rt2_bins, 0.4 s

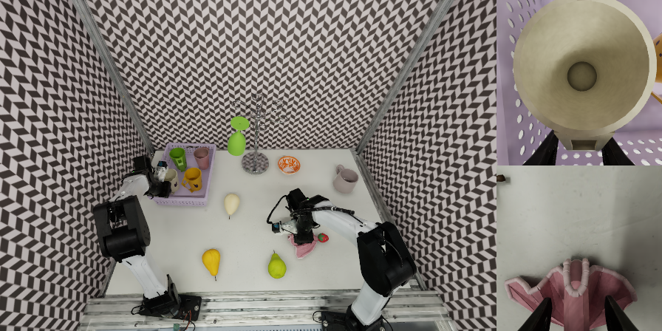R 276 -139 34, -1 -1 -100, 100 8 -1, 49. L 407 450 72, 41 0 -91, 0 -100 -1, 43. Camera -69 44 879, 63 5 -77, 9 -100 1

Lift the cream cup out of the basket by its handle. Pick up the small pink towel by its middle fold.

0 128 129 128 128 128 128 233 128 128 128 128 128 128 255
